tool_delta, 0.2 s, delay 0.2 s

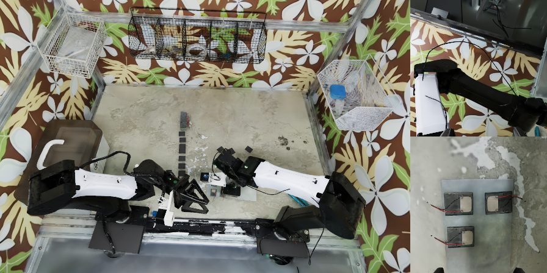R 93 852 298, -20 97 15, 11 -13 99, 49. L 9 653 169, 83 -17 -54, -1 95 -31, 43. Camera 926, 1 85 52, 100 -2 0

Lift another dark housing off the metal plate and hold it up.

R504489536510484501495 L500500500500500500499
